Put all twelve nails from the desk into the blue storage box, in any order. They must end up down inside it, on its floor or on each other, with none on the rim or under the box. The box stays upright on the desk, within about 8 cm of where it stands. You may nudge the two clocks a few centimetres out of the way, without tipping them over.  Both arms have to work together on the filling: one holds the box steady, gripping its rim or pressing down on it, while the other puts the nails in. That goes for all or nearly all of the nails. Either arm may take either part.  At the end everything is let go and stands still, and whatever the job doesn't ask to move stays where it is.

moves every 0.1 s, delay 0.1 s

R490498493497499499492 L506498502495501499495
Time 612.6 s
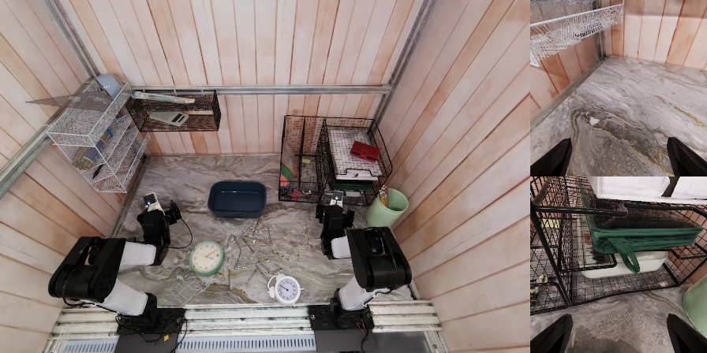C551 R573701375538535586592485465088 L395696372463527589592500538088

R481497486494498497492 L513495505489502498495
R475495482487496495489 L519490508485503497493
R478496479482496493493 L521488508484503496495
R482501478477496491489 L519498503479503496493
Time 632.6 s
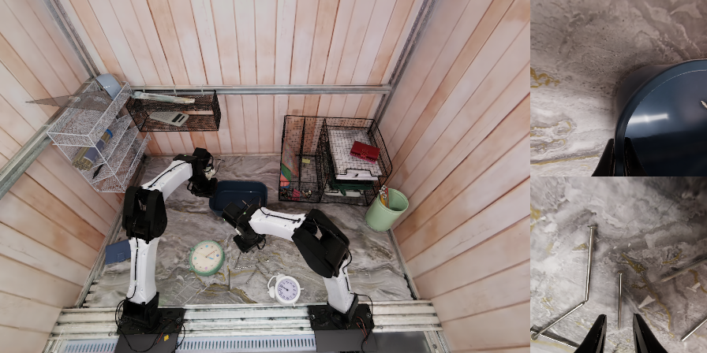C551 R484716340492599511578500563024 L442710391519598510598482495006

R502531497498501498500 L499504501
R504532496497501497500 L499504501
R504531496497501497500 L499504501
R504517496497501497500 L499504501
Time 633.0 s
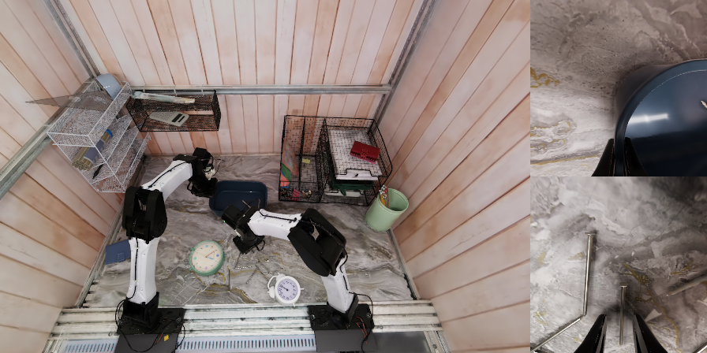C551 R483719340491599511578500563024 L442710391519598510598482495006

R504506496497501497500 L499504501
R504506496497501497476 L499504501
R503507497498501498476 L499504501
R503508497498501498492 L499504501
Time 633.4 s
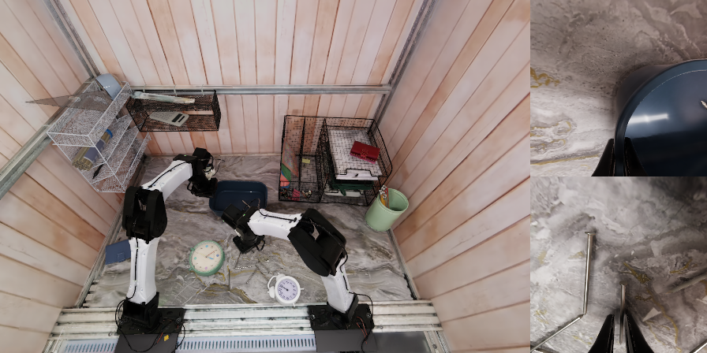C551 R484719340492599511578500563006 L442710391519598510598482495006

R503508497 L499504501
R503508498 L499504501
R503508498 L499504501
R502499498 L499504501
R502490498 L499504501
R501473500 L499504501
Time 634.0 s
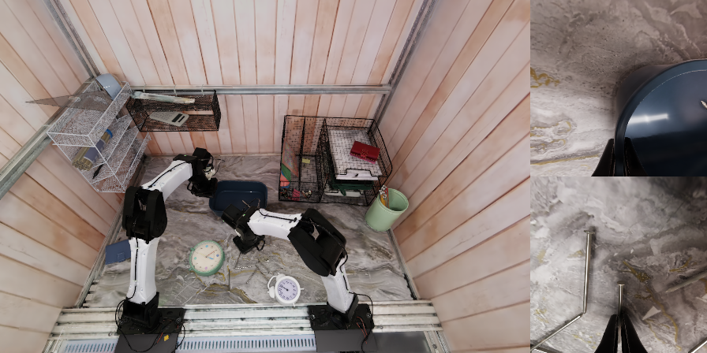C551 R484718340493599510578499562002 L442710391519598510598482495006

R500458502 L499504501
R499450506 L499504501
R501447508 L499504501
R505461504 L499504501
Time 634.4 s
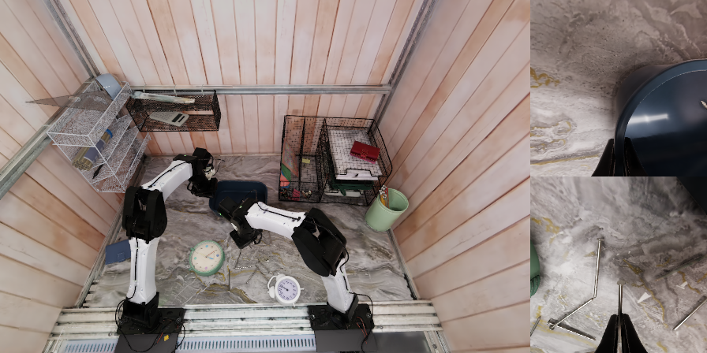C551 R482708342493599510578499562002 L442710391519598510598482495006

R508478500 L499504501
R510491496 L499504501
R508494498 L499504501
R505494501 L499504501
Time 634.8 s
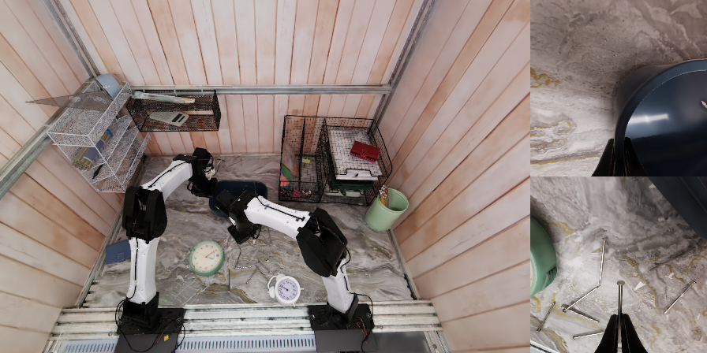C551 R482702342494599509578499562002 L442710391519598510598482495006

R504494502 L499504501
R502494502 L499504501
R501494502 L499504501
R500496501 L499504501
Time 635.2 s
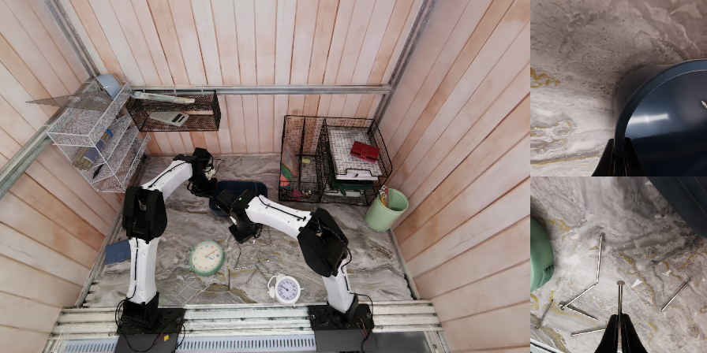C551 R483701342494599509578499562002 L442710391519598510598482495006

L499504501
L499504501
L499504501
R498497515502504502499 L499504501
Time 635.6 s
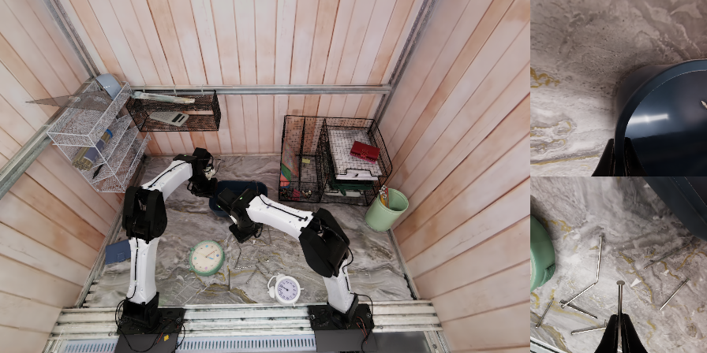C551 R483701342494599509578499563002 L442710391519598510598482495006

R497494530503508504499 L499504501
R496494531503508505499 L499504501
R495498535503510505499 L499504501
R495506535502511503499 L499504501
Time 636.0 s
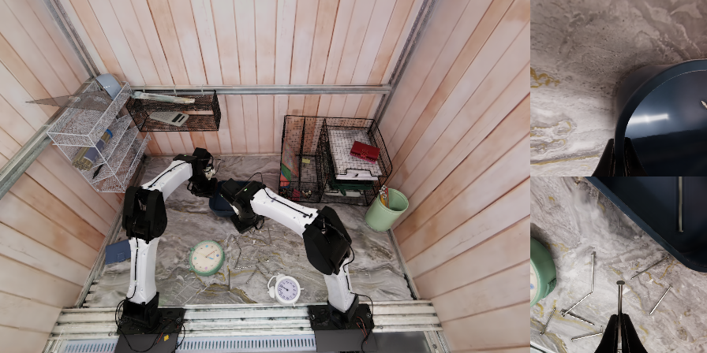C551 R483695350489598514582501557002 L442710391519598511598482495006

R493507540502512504499 L499504501
R492507543502513505499 L499504501
R493506546502514506499 L499504501
R492506546502514506499 L499504501
